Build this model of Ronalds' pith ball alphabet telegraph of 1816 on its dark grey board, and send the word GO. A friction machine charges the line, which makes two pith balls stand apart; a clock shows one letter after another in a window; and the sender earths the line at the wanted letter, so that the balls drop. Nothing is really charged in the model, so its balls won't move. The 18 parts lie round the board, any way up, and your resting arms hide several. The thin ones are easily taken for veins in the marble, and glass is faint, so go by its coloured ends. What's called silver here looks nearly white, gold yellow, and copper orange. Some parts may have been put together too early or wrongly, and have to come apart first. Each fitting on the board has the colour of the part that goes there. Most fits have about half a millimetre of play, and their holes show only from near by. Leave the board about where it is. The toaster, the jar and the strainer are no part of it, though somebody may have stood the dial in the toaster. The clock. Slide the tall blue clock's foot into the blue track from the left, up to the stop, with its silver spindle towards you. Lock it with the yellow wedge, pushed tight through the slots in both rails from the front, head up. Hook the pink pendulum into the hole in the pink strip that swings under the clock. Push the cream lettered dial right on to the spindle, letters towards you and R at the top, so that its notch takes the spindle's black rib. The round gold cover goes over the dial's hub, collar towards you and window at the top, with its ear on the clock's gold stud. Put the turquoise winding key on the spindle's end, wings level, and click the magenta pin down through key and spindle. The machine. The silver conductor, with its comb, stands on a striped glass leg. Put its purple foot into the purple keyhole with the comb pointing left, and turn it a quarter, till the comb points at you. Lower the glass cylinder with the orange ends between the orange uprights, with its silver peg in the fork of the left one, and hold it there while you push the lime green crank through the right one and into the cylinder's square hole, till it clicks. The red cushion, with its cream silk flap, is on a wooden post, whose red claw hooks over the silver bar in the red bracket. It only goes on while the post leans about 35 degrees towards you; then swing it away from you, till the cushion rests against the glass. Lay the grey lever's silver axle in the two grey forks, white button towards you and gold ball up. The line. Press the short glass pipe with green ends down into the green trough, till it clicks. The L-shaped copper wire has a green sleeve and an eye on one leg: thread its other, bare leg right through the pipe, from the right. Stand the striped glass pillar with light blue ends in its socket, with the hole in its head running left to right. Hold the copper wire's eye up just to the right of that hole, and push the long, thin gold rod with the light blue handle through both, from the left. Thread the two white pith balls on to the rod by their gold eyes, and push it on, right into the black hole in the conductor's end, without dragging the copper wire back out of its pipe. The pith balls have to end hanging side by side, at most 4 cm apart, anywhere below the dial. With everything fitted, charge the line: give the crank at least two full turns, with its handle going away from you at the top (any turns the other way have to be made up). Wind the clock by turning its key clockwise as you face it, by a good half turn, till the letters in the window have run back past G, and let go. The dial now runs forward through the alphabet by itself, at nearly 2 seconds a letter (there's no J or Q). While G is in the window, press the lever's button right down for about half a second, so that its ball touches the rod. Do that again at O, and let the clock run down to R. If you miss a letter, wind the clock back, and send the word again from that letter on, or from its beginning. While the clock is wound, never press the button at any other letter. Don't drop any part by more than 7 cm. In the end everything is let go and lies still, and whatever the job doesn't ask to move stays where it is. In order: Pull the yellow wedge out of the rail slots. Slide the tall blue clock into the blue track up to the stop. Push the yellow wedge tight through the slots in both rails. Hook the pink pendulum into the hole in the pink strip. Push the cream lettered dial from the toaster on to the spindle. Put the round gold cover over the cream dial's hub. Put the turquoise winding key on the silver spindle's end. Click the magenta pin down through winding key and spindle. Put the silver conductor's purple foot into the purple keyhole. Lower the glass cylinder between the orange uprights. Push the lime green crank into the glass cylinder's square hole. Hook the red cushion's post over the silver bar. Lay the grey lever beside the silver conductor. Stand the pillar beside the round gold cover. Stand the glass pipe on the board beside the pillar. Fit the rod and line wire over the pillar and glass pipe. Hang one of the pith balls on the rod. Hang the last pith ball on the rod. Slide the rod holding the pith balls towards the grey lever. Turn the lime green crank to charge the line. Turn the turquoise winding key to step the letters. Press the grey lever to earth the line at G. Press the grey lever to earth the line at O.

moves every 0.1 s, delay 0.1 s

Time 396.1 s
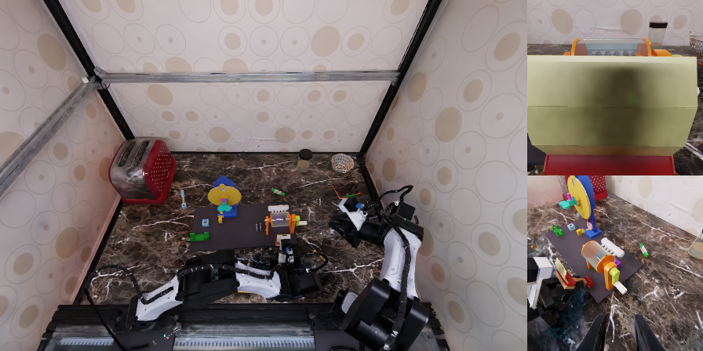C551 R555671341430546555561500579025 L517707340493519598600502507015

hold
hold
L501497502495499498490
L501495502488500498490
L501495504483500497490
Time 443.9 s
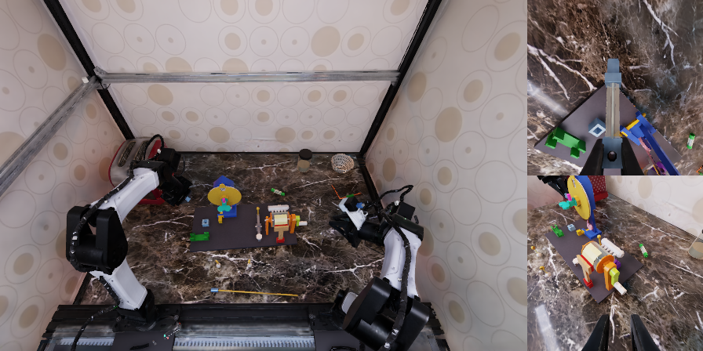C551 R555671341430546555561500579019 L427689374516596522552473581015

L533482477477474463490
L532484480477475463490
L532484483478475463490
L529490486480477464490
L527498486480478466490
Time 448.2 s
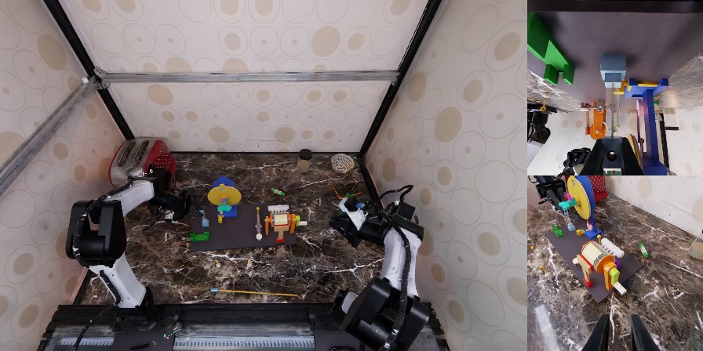C551 R555671341430546555561500579019 L441697363572569505492500600016

L499503500
L499503500
L499503500
L499503501
L500500500500500500490
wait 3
L500500500500500500514
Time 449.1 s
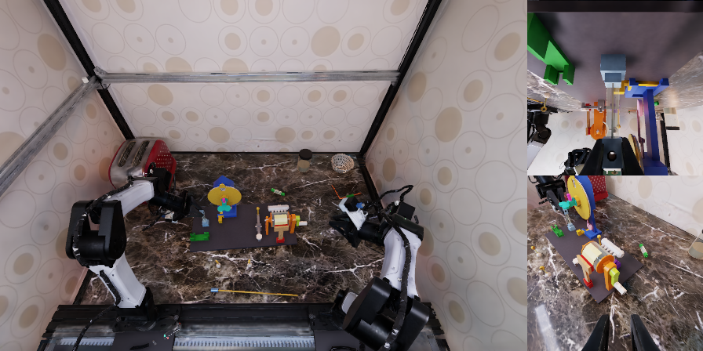C551 R555671341430546555561500579019 L441697363572569505493500600016

L500500500500500500510
L500500500500500500507
L500497500
L500496500
L500496500
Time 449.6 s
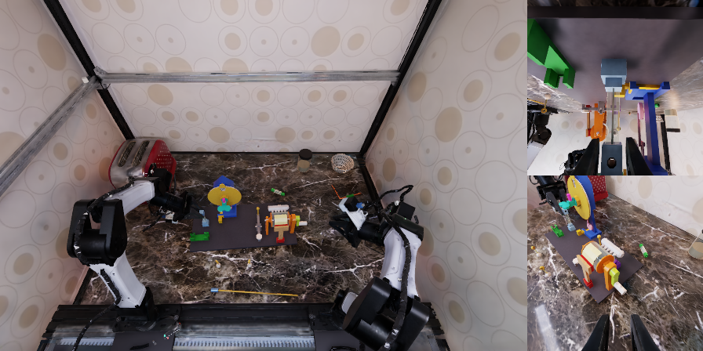C551 R555671341430546555561500579019 L441698363572570504493501600025

L500496500
L494490499
L488483499
L483478499
L479473500
L485478498
L493485495
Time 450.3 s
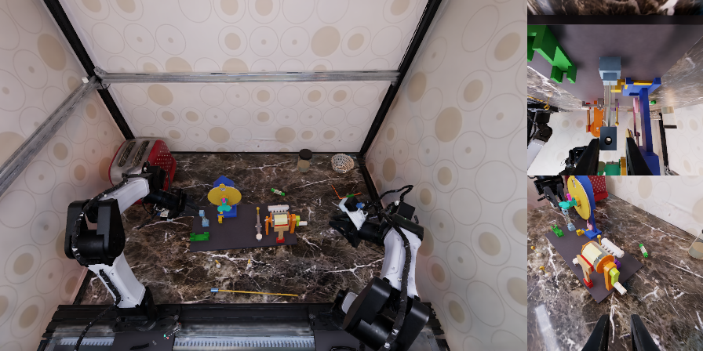C551 R555671341430546555561500579019 L436694364571570506493499600025

L499490494
L499492496
L499492498
L499492499
L499492500
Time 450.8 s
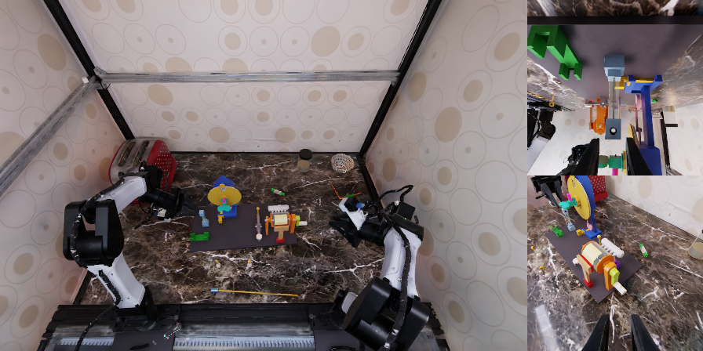C551 R555671341430546555561500579019 L436693362572570504494500600025

L499494501
L500497501
hold
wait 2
R498508508496500492507 L491493497507506504500
R497515515491500485507 L481486493514513508500
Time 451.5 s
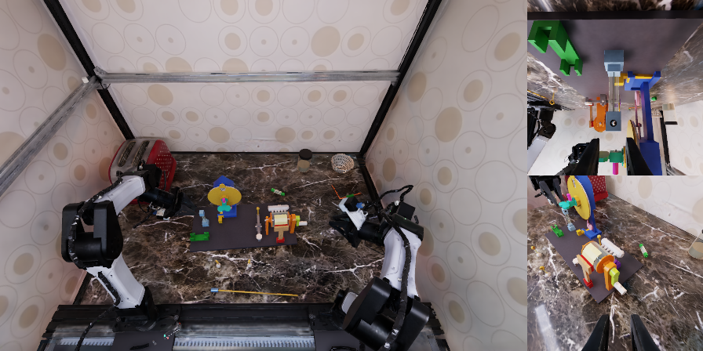C551 R555671341430546554561500579020 L435691362571570505494499600025

R488523535489498479509 L474481491524519512500
R486526553489499476506 L472480490530523516500
R484531567489499477507 L476485488532525518500
R485533573491501479500 L479490488532526519500
R486534575493502481505 L481496488531526519500
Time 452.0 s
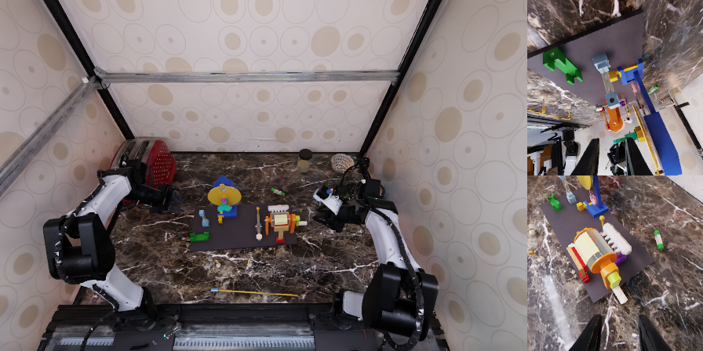C551 R544680354436568536550501587033 L427681360564576515517467593025

R485533574495502483500 L482500487531526519500
R484534573496501485500 L484501489532526520500
R483536570496501487500 L485501492534526520500
R481539567497501488500 L486500494535527520500
R479542564497500489500 L486500496535526520500
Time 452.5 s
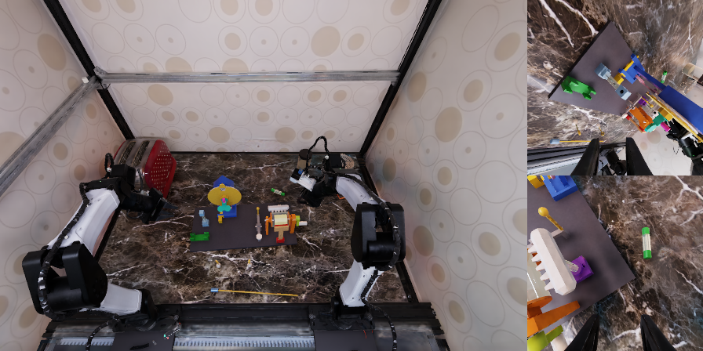C551 R534694381448581525545502589036 L422677353555579528550443565025

R479541551498500491500 L487500497536526520500
R481539540498500493500 L488499497536527520500
R490527522499501495500 L488498498537527520500
R497514514500502496500 L490497499537527520500
R502505508501502497500 L492497498537528519500
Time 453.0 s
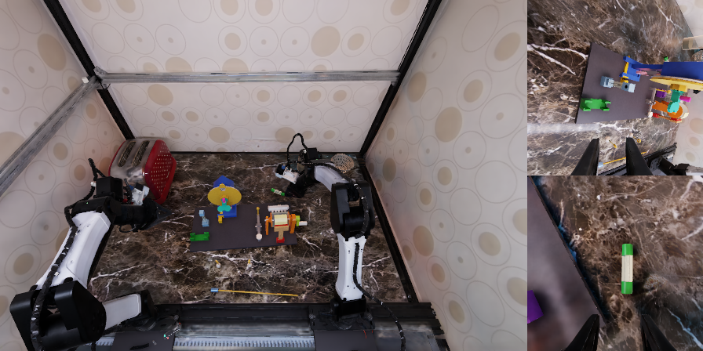C551 R526708396453586520542502591036 L418675348549575544576438522025

R502502508502502498500 L494495497538529519500
R501504506 L495494497538529518500
R501504505 L496493496539530518500
R501504505 L497492496539530518500
R500504504 L497492495539530518500
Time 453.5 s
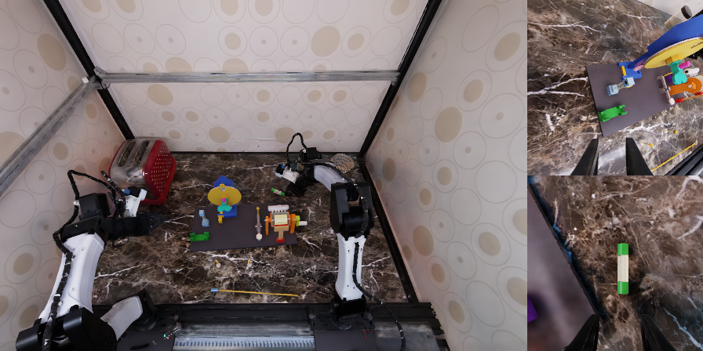C551 R526708397455587521544501590036 L415673343550564558586456475025

R500503503 L497491494538530518500
R499502501 L497492494538529517500
L497495495531524514500
L498499497523519510500
L502501499515513506500
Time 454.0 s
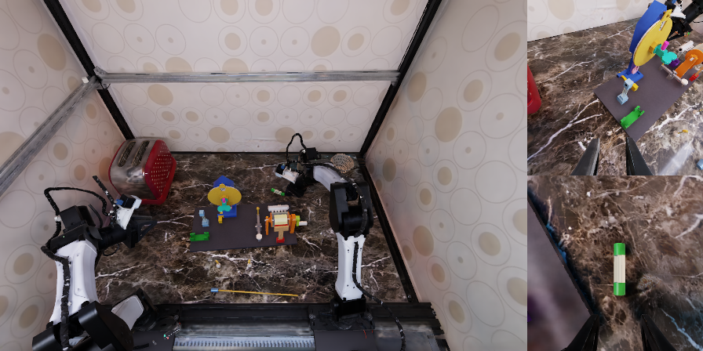C551 R526709398456587522544500590036 L411670340555550566580490441025

L504501500510509503500
L504500500507506501500
L503502501504504499500
L503502501502502498500
L502503501502502498500
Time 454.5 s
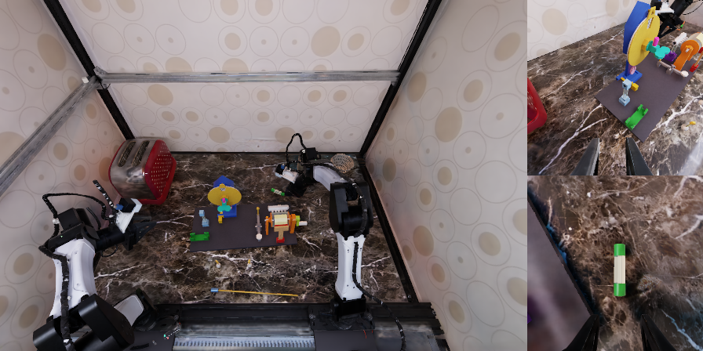C551 R526709398456587522544500590036 L411669339558547566575500434025

L502503501
L501502502
L500501502
hold
hold
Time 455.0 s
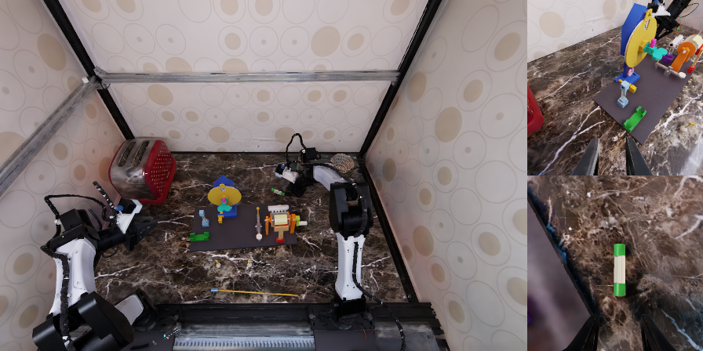C551 R526709398456587522544500590036 L411670339560545566574500433025

hold
hold
hold
R497507502
R494515504
R491520505
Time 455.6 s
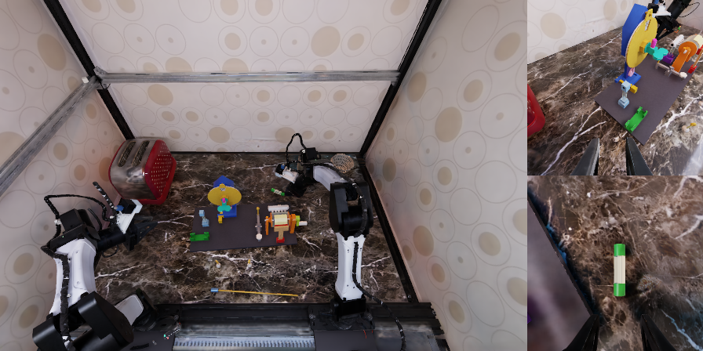C551 R526709398456587522544500590036 L411670340560545566574501433025

R490523505
R491521504
R494515504
R496512504
R496512504
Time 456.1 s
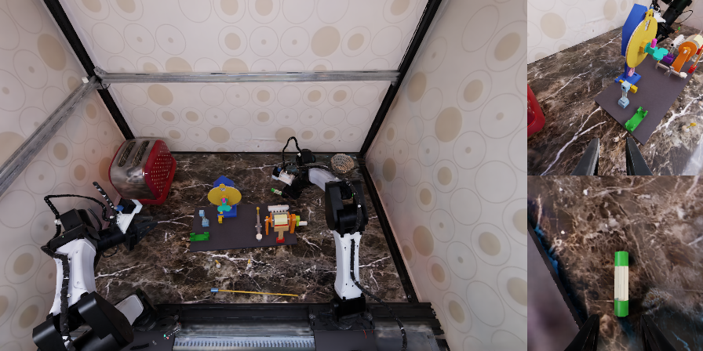C551 R523715400455587522544500590036 L411670340560545566574501433025

R496513503
R495514503
R495514503
R497511504
R498508504
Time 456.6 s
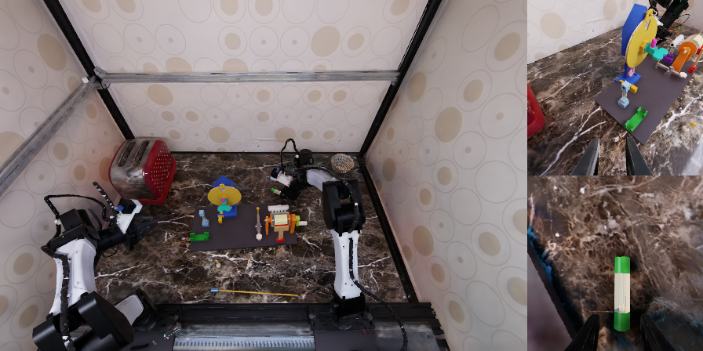C551 R521718400455587521544500590036 L411670340560545566574501433025

R500506503
R500504503
R500503503
R500504503
R500504502
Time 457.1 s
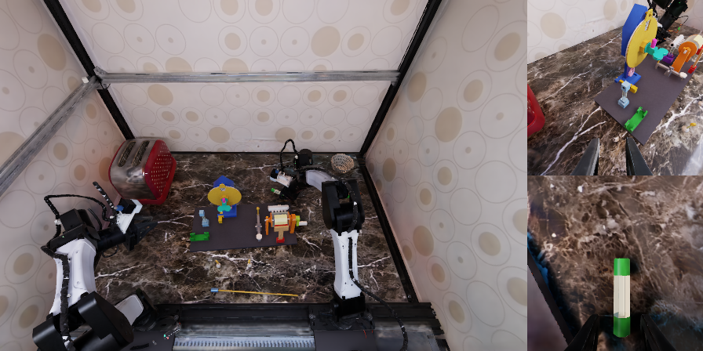C551 R521719400455587522544500590036 L411670340560545566574501433025

R500502502
hold
hold
R500501500500500500468
R500501500500499500468
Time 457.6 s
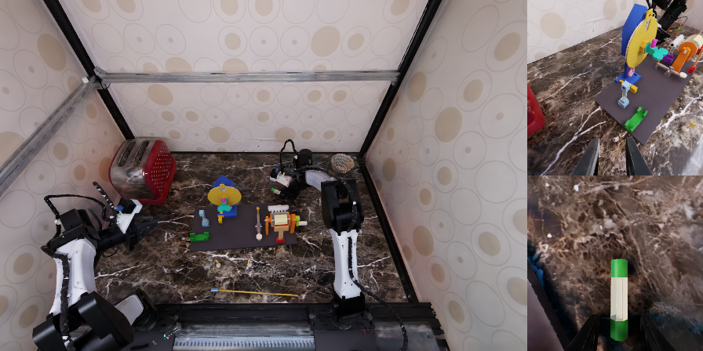C551 R521720401456587522544500590028 L411670340560545566574501433025

R500501499500499500485
R501501499500500500493
R501501499500500500493
R501501499500500500493
hold
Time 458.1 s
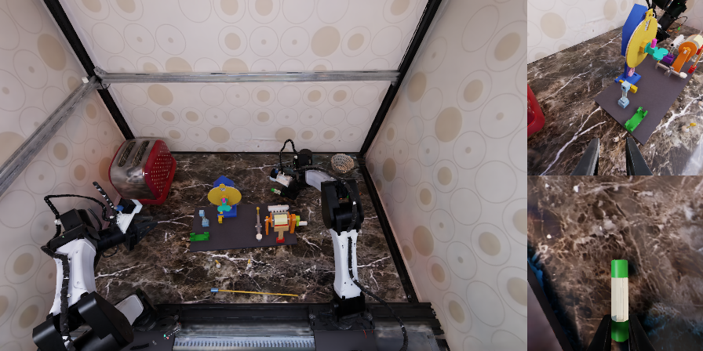C551 R520720401456587522544500590013 L411670340560545566574501433025

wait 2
R500501498
R500501498
R501501498
R501501498
R501501497
R501501497
R502491495498499499490 L512504497491504499500
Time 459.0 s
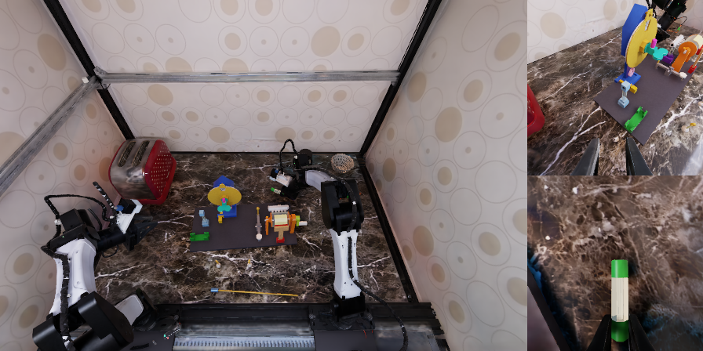C551 R520720402455586523544499590013 L411670340560545566574500433025

R502481492497499499490 L525508494483508498500
R501468490499496497490 L546509492475515497500
R499454489503492496490 L557506492472519497500
R494435482509487495490 L565504492470521497500
R487419477515482495490 L567504493470521497500
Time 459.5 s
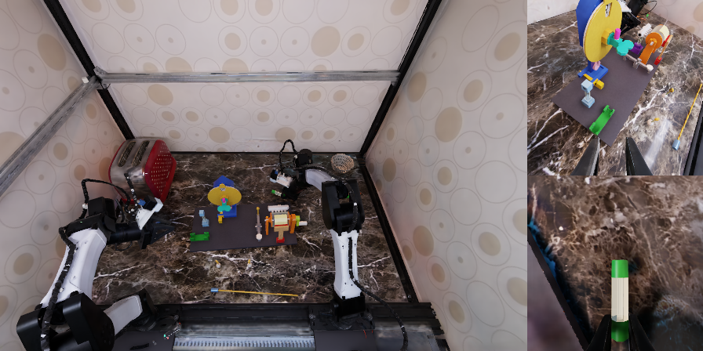C551 R521717398457589518541502591013 L428673336574555539557480420025

R479413467520477494490 L569505494470521497505
R476418457521474493490 L571506495471521497505
R475433448521472491490 L572509495474519497500
R475444444522471490490 L573511494477517496500
R474455441523470489490 L563512492484513496500
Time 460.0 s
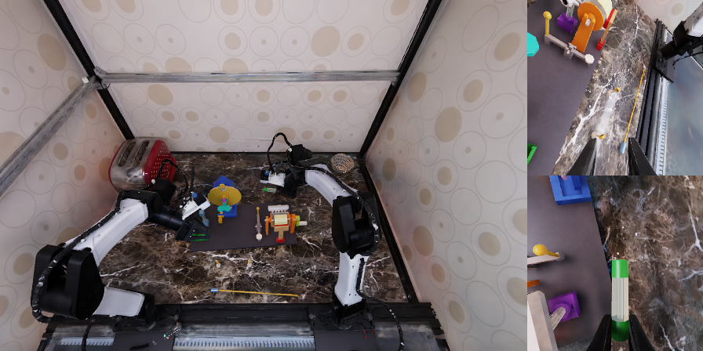C551 R512691383457587525512478597013 L458679331579559487527446420029

R473459441525469489490 L554512492489510495500
R471467442527469489490 L533504498495504495500
R470473444528469490490 L519498505499501495500
R469483446529470491490 L509494508501499495500
R469489449530470492490 L506494507501499496500
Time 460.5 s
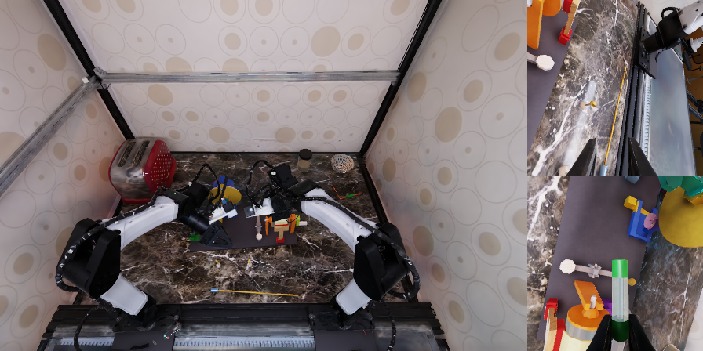C551 R499683355458586528467456584013 L473685326577556469518435426029

R469497450529470493490 L505494506501500496500
R468501452529471494490 L505494505501500496500
R474501463524475496490 L504495504501500496500
R480499473520480498490 L503496504
R487490492514489501490 L502497503
